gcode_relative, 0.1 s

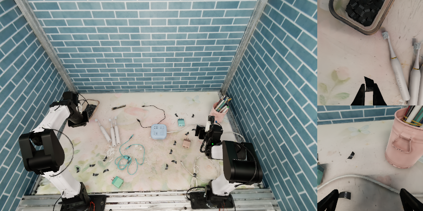R 377 -348 62, 88 -10 -47, -12 -99 -1, 92. L 389 373 114, 28 5 -96, 27 -96 3, 13. Camera -133 -47 881, 65 -2 -76, -3 -100 0

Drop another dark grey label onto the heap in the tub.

T2 G91 G1 X24.3 Y10.1 Z-5.0 A0.4 B-1.6 C-0.2 S0.0
